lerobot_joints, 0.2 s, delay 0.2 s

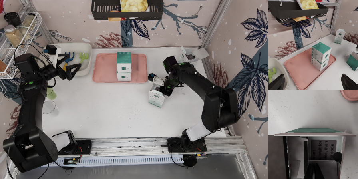R joints 17 86 64 -58 -11 -44, 272 -190 112, 9 22 -97, 88 -47 -2, 1. L joints 19 63 53 -10 62 16, 331 262 319, 71 -68 -18, -68 -73 2, 88. Camera -172 -15 867, 53 -2 -85, -2 -100 1
{"right_j1.pos": 17.2, "right_j2.pos": 86.2, "right_j3.pos": 64.2, "right_j4.pos": -58.3, "right_j5.pos": -10.9, "right_j6.pos": -44.5, "right_grip.pos": 2, "left_j1.pos": 18.8, "left_j2.pos": 62.6, "left_j3.pos": 52.8, "left_j4.pos": -9.7, "left_j5.pos": 61.6, "left_j6.pos": 16.3, "left_grip.pos": 99}

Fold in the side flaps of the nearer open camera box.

{"right_j1.pos": 19.4, "right_j2.pos": 87.2, "right_j3.pos": 70.9, "right_j4.pos": -66.4, "right_j5.pos": -9.1, "right_j6.pos": -41.6, "right_grip.pos": 2, "left_j1.pos": 18.8, "left_j2.pos": 62.6, "left_j3.pos": 52.8, "left_j4.pos": -9.7, "left_j5.pos": 61.6, "left_j6.pos": 16.3, "left_grip.pos": 100}
